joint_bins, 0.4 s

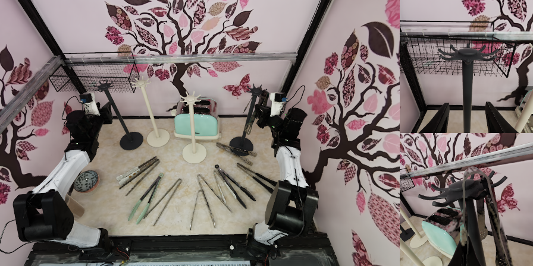R joints -20 90 71 16 -47 10, 472 -343 347, 89 46 -3, 44 -87 -21, 3. L joints 4 88 69 18 4 -1, 500 326 354, 100 0 -1, 0 -100 0, 45. Camera -108 -95 883, 64 0 -77, -2 -100 -2

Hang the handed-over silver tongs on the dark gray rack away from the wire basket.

128 128 128 128 128 128 0 128 128 128 128 128 128 125
